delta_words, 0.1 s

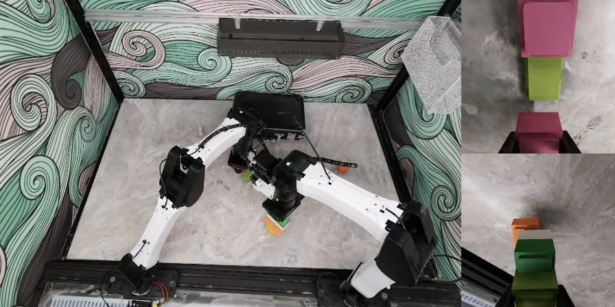R 139 745 284, 4 100 -3, 74 -1 67, 31. L 26 823 487, -2 100 -2, -26 -2 -97, 31. Camera 873, -1 83 55, 100 1 0

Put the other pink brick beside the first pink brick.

R left 1 up 5 near 2 tipaway 1 tipleft 2 close 5 L right 6 down 2 near 2 tipaway 0 close 6
